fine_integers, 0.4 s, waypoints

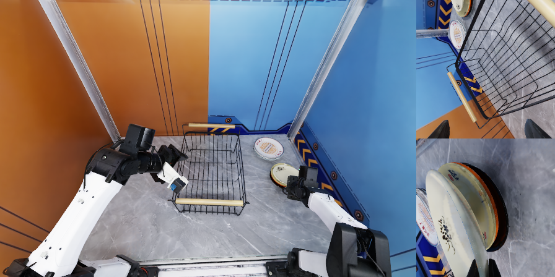R 324 -386 95, 61 -15 -78, -75 19 -63, 7. L 274 113 347, 41 -61 -68, -39 55 -74, 69. Camera -99 34 852, 70 -4 -71, -4 -100 1
32351,-38650,9548,-16138,20723,-7338,652,27415,11261,34715,-8082,25627,-11318,6919

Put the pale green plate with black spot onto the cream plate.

34281,-39557,9394,-15994,19631,-7959,0,27617,11252,34699,-8122,25599,-11323,7012
